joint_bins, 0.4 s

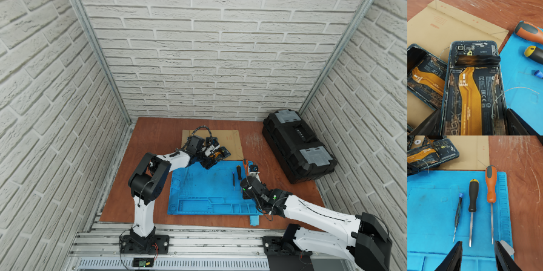R joints 52 63 34 -27 32 37, 234 -157 106, 70 3 -72, 6 -100 2, 40. L joints -28 114 69 -3 20 21, 410 16 65, 40 -60 -69, -84 -55 0, 77. Camera -123 71 894, 64 -1 -77, 1 -100 2

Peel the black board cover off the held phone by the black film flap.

148 178 161 134 141 148 108 152 128 130 94 167 186 99
